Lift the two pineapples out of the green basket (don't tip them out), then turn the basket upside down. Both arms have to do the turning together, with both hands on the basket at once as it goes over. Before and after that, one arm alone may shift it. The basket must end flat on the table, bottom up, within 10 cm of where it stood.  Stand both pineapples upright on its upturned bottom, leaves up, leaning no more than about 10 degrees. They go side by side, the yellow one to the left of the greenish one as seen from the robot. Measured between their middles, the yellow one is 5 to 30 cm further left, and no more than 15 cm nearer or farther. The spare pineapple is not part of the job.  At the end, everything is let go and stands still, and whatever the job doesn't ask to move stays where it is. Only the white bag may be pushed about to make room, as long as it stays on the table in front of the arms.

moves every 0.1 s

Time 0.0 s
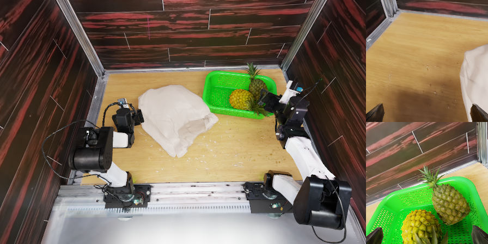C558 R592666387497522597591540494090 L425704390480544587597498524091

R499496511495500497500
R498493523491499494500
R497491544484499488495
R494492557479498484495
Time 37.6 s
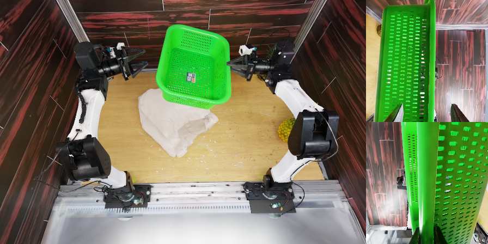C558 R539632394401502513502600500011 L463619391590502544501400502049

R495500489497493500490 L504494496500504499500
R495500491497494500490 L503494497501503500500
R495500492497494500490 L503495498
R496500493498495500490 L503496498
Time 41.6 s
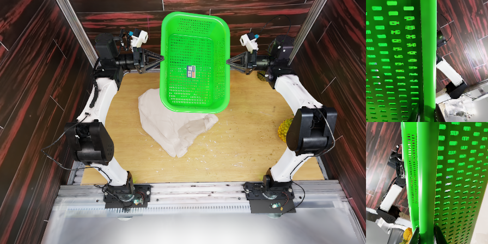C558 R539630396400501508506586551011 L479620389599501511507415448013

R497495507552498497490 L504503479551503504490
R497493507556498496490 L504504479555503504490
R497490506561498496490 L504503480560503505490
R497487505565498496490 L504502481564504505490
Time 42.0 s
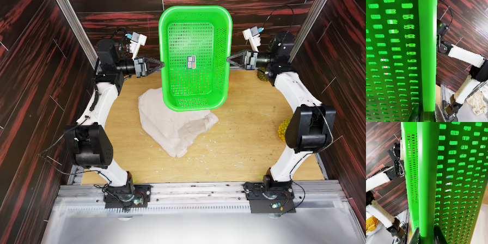C558 R539628398400501508507551586011 L479624387599502512511450414012

R497487503567498495490 L505503483566504505490
R497488502568498495490 L505505484567504505490
R497489500568498495490 L505505485568505506490
R497490498567498495490 L505505486567506506490
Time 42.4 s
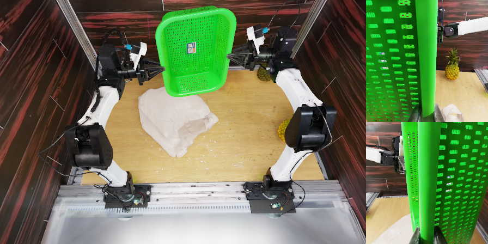C558 R538623399400500507507491599011 L479627388599502514514509401012

R497491496565498496490 L505505487566507506490
R497491495563499496490 L505507488563507506490
R497491494560500496490 L505508489559508506490
R498490493557501497490 L506511491556508506490
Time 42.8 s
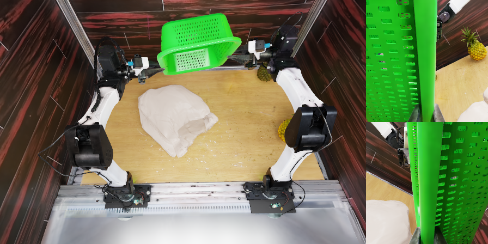C558 R538622397400501503502437578011 L479627389599502516512564424012

R498488492552502497490 L506512492551509506490
R498486491548502498490 L506514493546509506490
R498486489542502498490 L507515494541509506490
R498484487538503498490 L507514494537510505490
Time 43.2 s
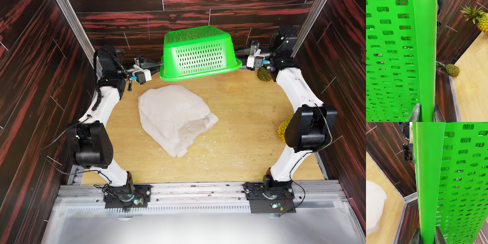C558 R538622397400501502500409542011 L478627390598502517505591460012

R498484486533503499490 L507514495532510505490
R498484484530502499490 L507515495528509504490
R497486485526502499490 L507514495525509504490
R497486485524501499490 L506514496523508503490
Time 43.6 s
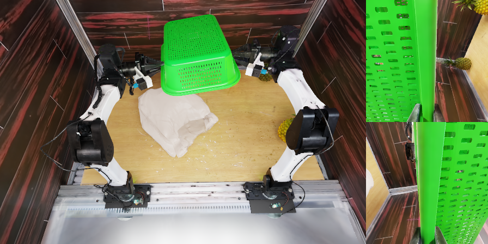C558 R539620395400501504499401513011 L479628391599502515500599487013

R497488486517501499490 L506513495516507502490
R497489488510501500490 L506512494509506502490
R497489488505501500490 L506512493504506501535
R497489489 L506512493501506501535
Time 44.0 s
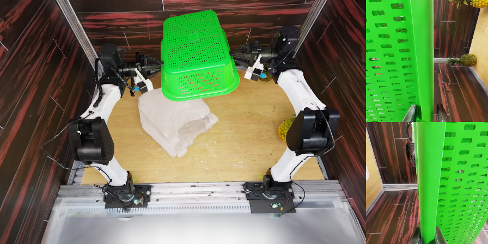C558 R539620394400501504499400502011 L479629391599502512498600500033

R497489490 L505511495498504500526
R497492491 L504509497497502500500
R497493492 L504509498496502500500
R497493492 L504509498496502500500
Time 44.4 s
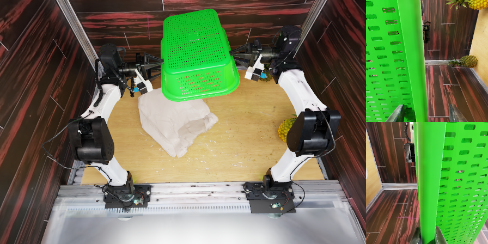C558 R539619394400501504499400501011 L479629390599502511498600502046

R497493492 L504509498496502500500
R497493493 L504509498496501500500
R497494493 L504509499495501500500
R497494493 L504510499495501500500
R497494493 L504509499495501500500
R497494493 L504510499495501500500
R497494493 L504509499495501500500
R497494493 L504510499495501500500
R497494493 L504510499495501500500
R497494493 L493509500495494500500
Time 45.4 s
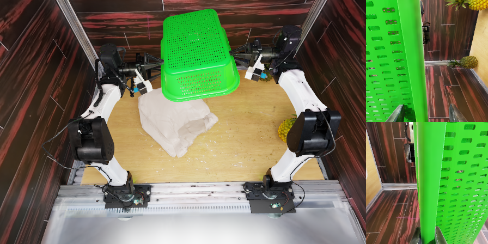C558 R539619394400501504499400501011 L479629390599502510498600503046

R497494494 L482510500495488500500
R497494493 L465509501495477500500
R499494494 L450504504497468499500
R506500498497506500490 L438500509498461499500
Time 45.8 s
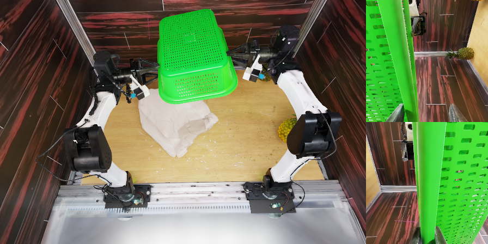C558 R536617391400501503499400500011 L471631387597502525497600500046

R511507503495511500490 L432501514498457499500
R516519507492518501490 L432501517497457499500
R521525511491524501490 L433502517497458499500
R527531513491531501490 L441503516496463498500
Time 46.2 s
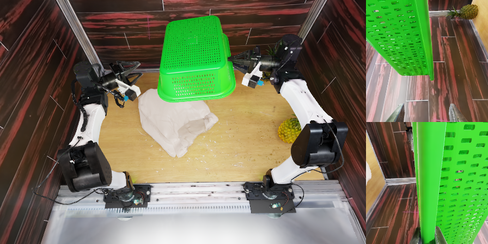C558 R538621389401502515499400507011 L456630389583502555497600501046

R530531513493535501490 L448506514496468498500
R532533511496538501490 L463507510496477498500
R535533510498539500490 L474507507496484498500
R536533511500540499490 L482506504496489498500
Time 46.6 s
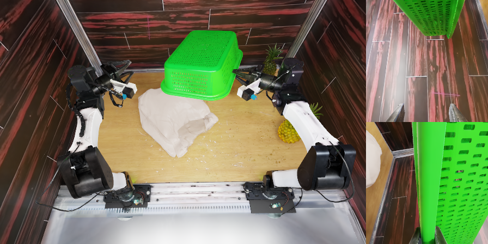C558 R546636387414507550502402518011 L446630392570502571497600500046

R538531513501540499490 L485505502497491498500
R539528514501540501490 L486505501497492498500
R538525513501540503490 L486504501497493498500
R539520512501539506490 L489503500498494498500
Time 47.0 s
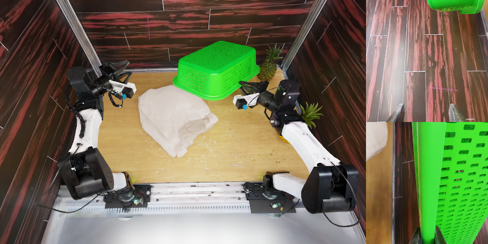C558 R556651387439514578508403524011 L444631392567503575497600498046

R541514511503539508490 L493501500498496498500
R545509509505540510490 L497502500
R547507507506540512490
R549506504508540512490
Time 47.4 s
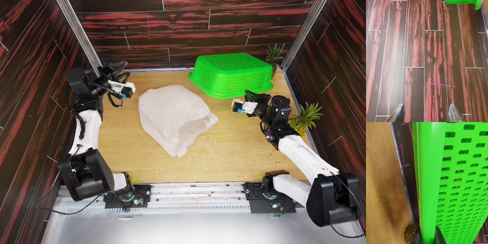C558 R566664386469519593521406526011 L443631392564503576499600497046

R550506503510541511490
R547511504510540504490
R544515506509538497490
R534522514506530487490
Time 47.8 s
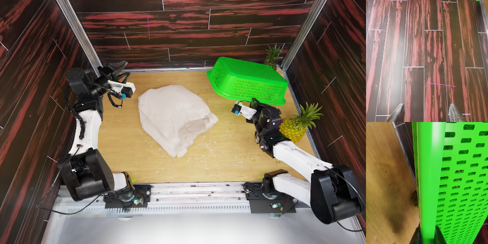C558 R575675385499521598528406520011 L443631392564503576499600497046

R524528520502522479490
R514529522501512476490
R506528522502505476490
R504518517507502484490
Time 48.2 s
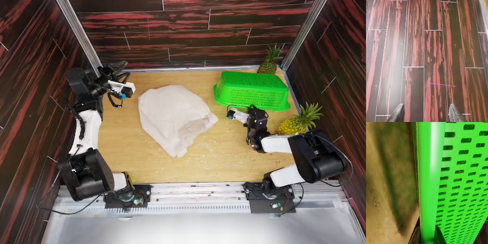C558 R580694390519529594505404528011 L443631392564503576499600496046

R502513512509501491490
R503512506508501496490
R503514503506501496490
R503510502504501497490
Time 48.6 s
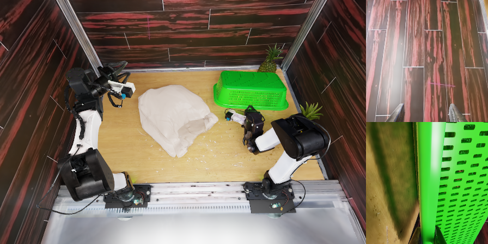C558 R579698392520522595502403522011 L443631392564503576499600496046

R504507500502500497490
R504504499501500497490
R504504500500500497490
R503504500
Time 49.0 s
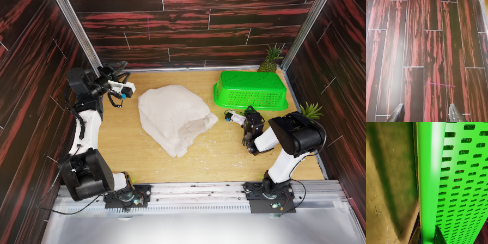C558 R579699392520521596501402521011 L443631392564503576499600496046

R503504501
R502504500
R502504500
R502503500
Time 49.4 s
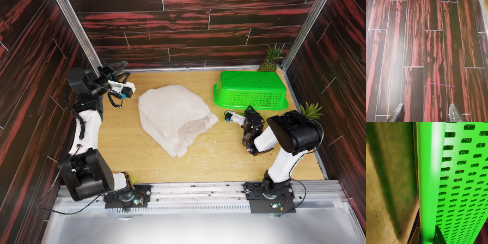C558 R579699392520520596500402520011 L443631392564503576499600496046

R502503500
R502503500
R501503499
R501503499
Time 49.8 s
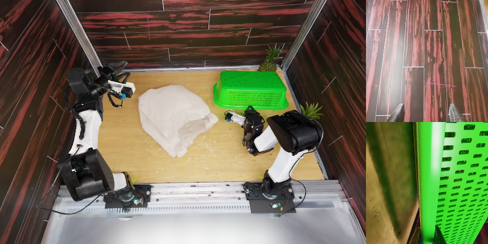C558 R579699392520520596500402520011 L443631392564503576499600497046

R501503499
R501502499
R501503499
R501503499
R501502499
R501502499
R501502499
R501502499
R501502499
R500502499
R500502499
R500502499
R500508498494501500507
R500514496489501500500
R500521495483501500500
R499526494479500500500
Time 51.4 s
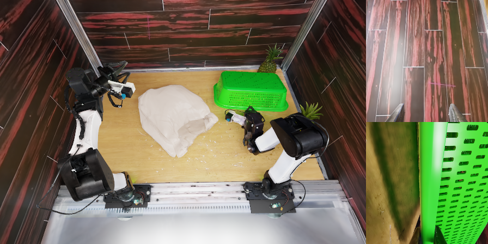C558 R580700392520526595502403526011 L443631392564503576499600497046

R499533493475500500500
R499539491472499500500
R499545489470499500500
R499551486467498500507
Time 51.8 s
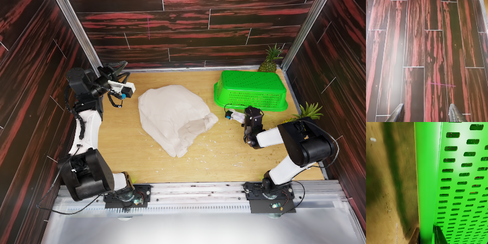C558 R580702393522538590504408538013 L443631392564503577499600497046

R499553483467498500500
R498553481468497501500
R498544481475497500514
R497538482479497500512
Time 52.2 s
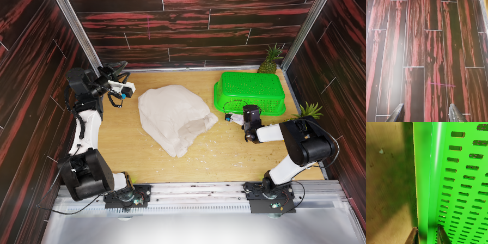C558 R580710391522555581504417555018 L443631393564503576499600497046

R496527487486497501508
R494508498496498503500
R493500504500498504500
R493498505502499504500
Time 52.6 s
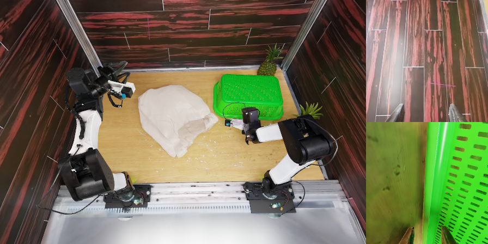C558 R581717386521565573501425566026 L443631393564503576499600497046

R494497506502499503500
R496496506502500503500
R496495506503500502500
R497494506503500502500
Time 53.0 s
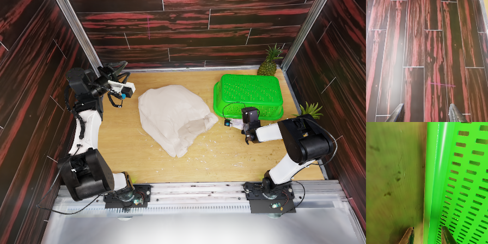C558 R580717387520565573503425566026 L443631393564503576499600497046

R498496504
R499496504
R499497503
R500498502
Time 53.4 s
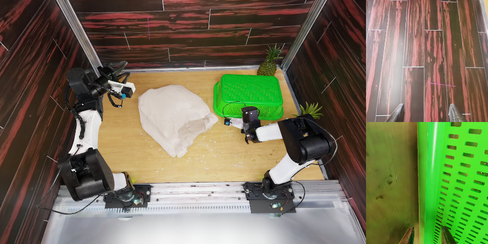C558 R580717388519564574503424565026 L443631393564503576499600497046

hold
hold
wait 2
R499500489
R498499479
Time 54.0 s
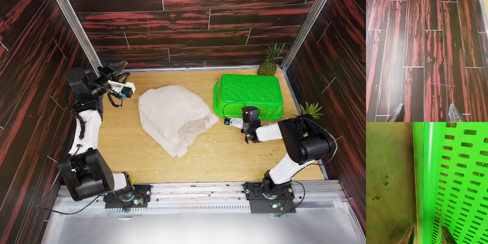C558 R579716387519564575504424564026 L443631393564503577499600497046

R499491473
R500481471
R508462479503506507507
R516452482504510514507
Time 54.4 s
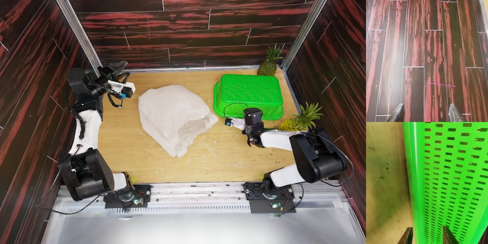C558 R579706382516560578508420560031 L443631393564503577499600497046

R525452490505513523509
R528453500507515529505
R527458514508515534509
R522460524509514536506
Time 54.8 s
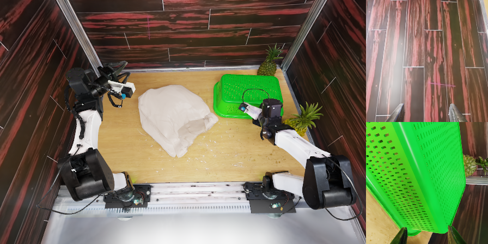C558 R590689385516554583540420544042 L443631393564503577499600497046

R519460540509514536509
R516462552509514536506
R516470561508513535509
R518476563509512534506
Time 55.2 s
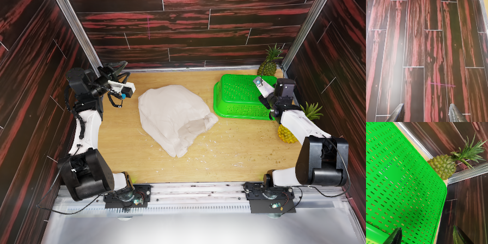C558 R598677404513550586571435527053 L443631393564503577499600497046

R521481566510511534509
R523481568512510534506
R525481570515509535508
R526480571517508536505
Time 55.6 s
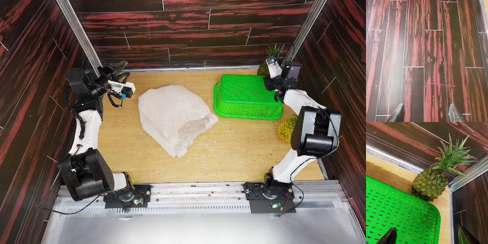C558 R607675427509545589591459512063 L443631393564503577499600497046

R527482568518506537509
R527484565518504537506
R520487553516501530508
R513490542513500524505
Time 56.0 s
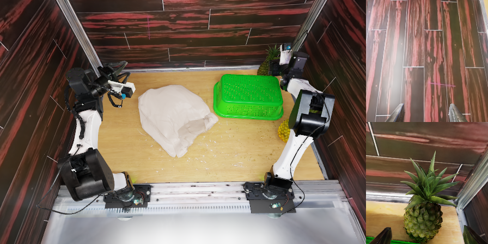C558 R617674447503534594599490501073 L443631393564503577499600497046

R503490524509499515500
R498488513506498509500
R497489504504499504500
R499489503504499502500
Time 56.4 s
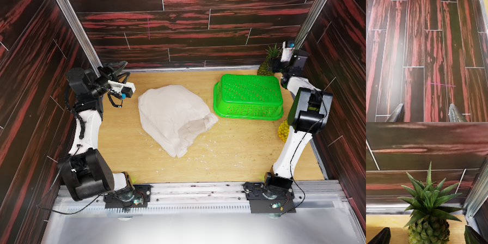C558 R617673451499530595600500501075 L443631393564503577499600497046

R500493502
R499494502
R500495501
R501496501
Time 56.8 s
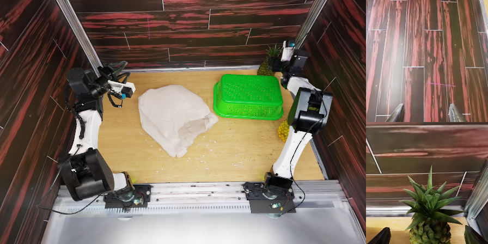C558 R617672451498528596600501501075 L443631393564503577499600497046

R501498501
hold
hold
hold
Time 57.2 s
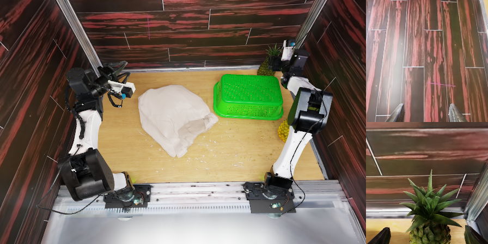C558 R617671452498527596600500502075 L443631393564503577499600497046

hold
R502505513
R503509526
R503514538
R500522540496500500500
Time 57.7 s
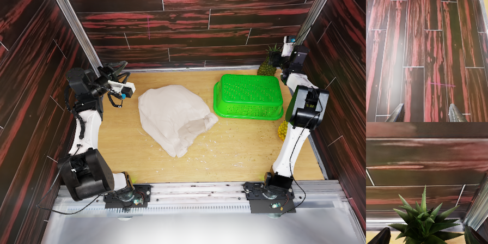C558 R620671461499523597600499501075 L443631393564503577499600497046

R497524536495500501500
R494523532494500501500
R492518518494500501460
R492515508494501501460
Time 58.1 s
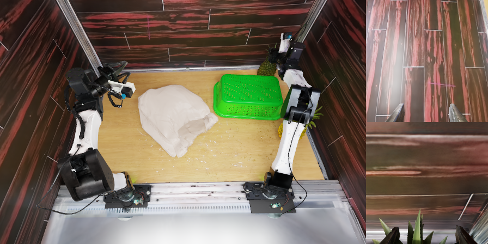C558 R620674471498523597600499503056 L443631393564503577499600497046

R494513499494501501460
R496510499496502501464
R496508499496501501473
R497508499496501499489
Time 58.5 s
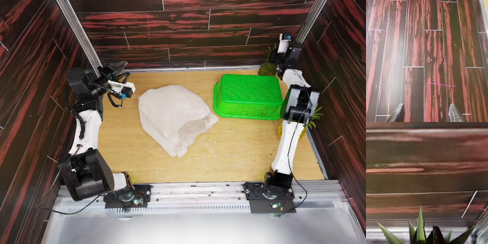C558 R619675471497525597600501503010 L443631393564503577499600497046

R499508499497501499491
R499508499497501499491
R500508499497501499491
R500494499497501499491
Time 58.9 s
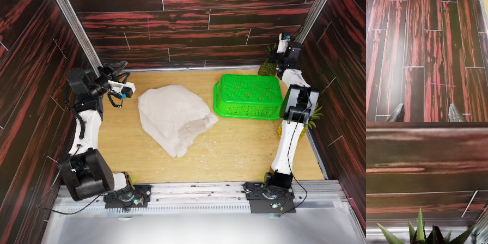C558 R618675471498525597600501502009 L443631393564503577499600497046

R500481498
R501468498
R500454499
R499455500504499500491
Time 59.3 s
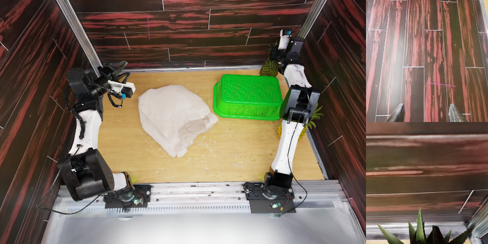C558 R619670471500532595600500500009 L443631393564503577499600497046

R499466501505499500491
R499483500504499501491
R499486500504499501491
R499481502506499500491
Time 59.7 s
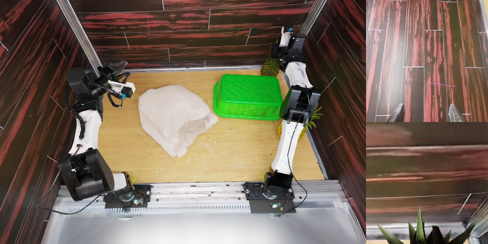C558 R619669470500533594600500500009 L443631393564503577499600497046

R499480502507499500491
R499480502507499500491
R499480502506499500491
R499482502506499500491
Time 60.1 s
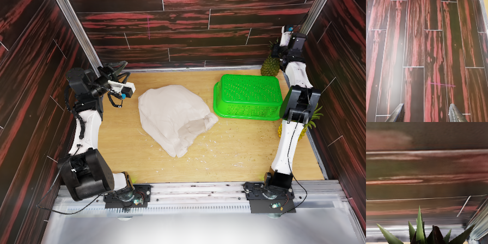C558 R619667471500531595600500500009 L443631393564503577499600497046

R499485501504499500491
R498487501504499500491
R498490500
R498493499
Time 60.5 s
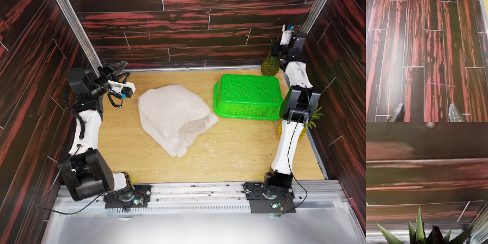C558 R619665471499528596600500501009 L443631393564503577499600497046

R499495499
R499496499
R500497498
R500497498
R500497498
R500497499
R500497499
R500497499
R500497499
R500498499
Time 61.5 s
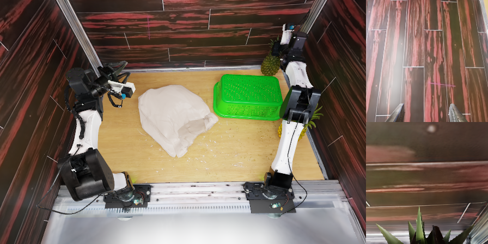C558 R618664471499527596600500501009 L443631393564503577499600497046

hold
hold
R500503500
R500503500
R499491497
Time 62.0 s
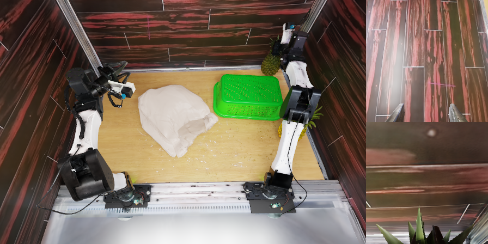C558 R618663471499527596600500501009 L443631393564503577499600497046

R498478495
R491460481
R486444468
R480442449
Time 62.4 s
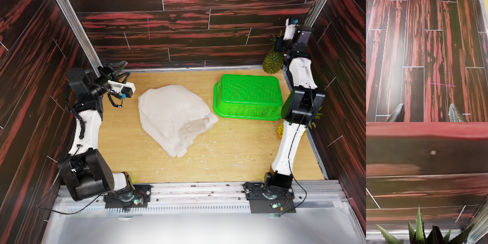C558 R617652465499527596600500501009 L443631393564503577499600497046

R476450439
R474472432498501501491
R475489432496502501491
R479507438496502501491
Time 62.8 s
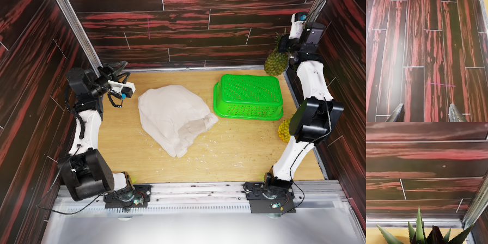C558 R607636440497526596600500503009 L443631393564503577499600497046

R483515444497503501491
R491527465
R497534484
R502535501
